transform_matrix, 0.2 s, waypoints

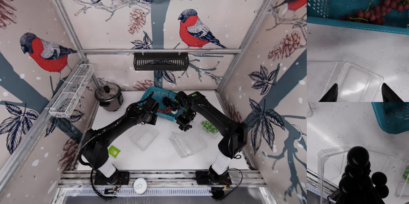R 272 -137 177, -2 2 -100, 66 -75 -3, 25. L 315 80 170, 42 -13 -90, -27 -96 1, 59. Camera -126 53 880, 64 0 -77, 0 -100 0
right matrix: 0.753 0.657 -0.020 0.272 0.658 -0.753 0.023 -0.137 0.000 -0.030 -1.000 0.177; gripper: 0.025
left matrix: 0.866 -0.269 0.421 0.315 -0.237 -0.963 -0.129 0.080 0.440 0.012 -0.898 0.170; gripper: 0.059

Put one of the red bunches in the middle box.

right matrix: 0.931 0.353 0.088 0.209 0.351 -0.936 0.035 -0.150 0.095 -0.002 -0.995 0.182; gripper: 0.018
left matrix: 0.671 -0.648 0.360 0.375 -0.562 -0.761 -0.322 0.035 0.483 0.014 -0.875 0.178; gripper: 0.072
